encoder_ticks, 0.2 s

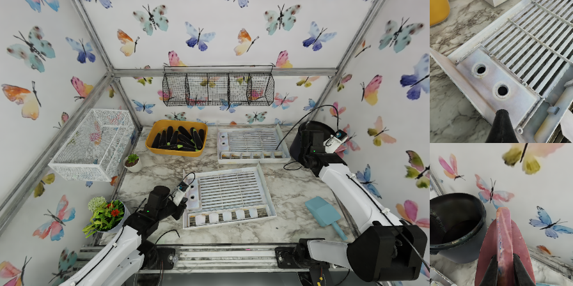R joints 1 78 63 -30 58 36, 337 -439 254, 39 -83 -39, -89 -45 7, 17. L joints -23 45 16 -16 12 11, 212 176 72, 55 -46 -69, -64 -77 0, 0. Camera -53 42 802, 63 0 -77, -1 -100 0
2064,2938,2767,1703,2706,2455,17,1785,2559,2232,1866,2182,2175,0

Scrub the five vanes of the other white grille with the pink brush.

2034,2932,2893,1625,2615,2369,0,1778,2564,2226,1856,2163,2168,0
